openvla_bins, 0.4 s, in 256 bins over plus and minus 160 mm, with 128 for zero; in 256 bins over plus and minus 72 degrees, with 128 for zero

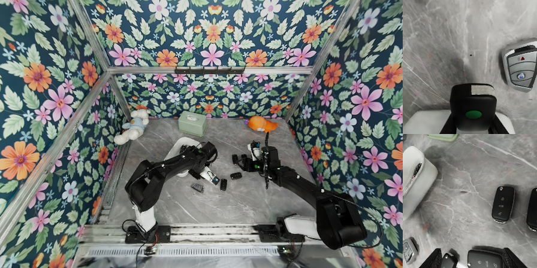R 219 154 888, -55 -2 83, 83 10 55, 59. L -8 209 890, 3 48 87, -62 70 -36, 33. Camera 896, 0 -63 -78

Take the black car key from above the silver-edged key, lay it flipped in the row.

97 131 82 150 77 115 163 137 122 112 122 137 77 40
